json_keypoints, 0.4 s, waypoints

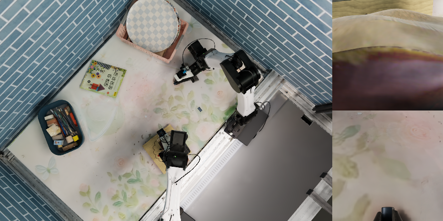R 355 -267 13, 31 81 -50, 93 -36 0, 11. L 173 12 99, 6 -4 -100, -34 -94 1, 74. Camera 239 -26 1283, 6 -7 -100, -80 -60 0
{"right": {"points": [317.7, -363.9, 72.5, 340.4, -261.1, 12.8, 369.6, -272.4, 12.6]}, "left": {"points": [165.7, 16.7, 218.4, 157.3, -32.2, 99.3, 189.5, 56.3, 98.0]}}

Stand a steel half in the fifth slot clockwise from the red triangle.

{"right": {"points": [314.2, -362.8, 91.5, 341.6, -260.9, 32.5, 368.3, -271.3, 34.0]}, "left": {"points": [166.0, 16.0, 216.4, 164.3, -13.6, 97.0, 182.8, 37.2, 96.4]}}
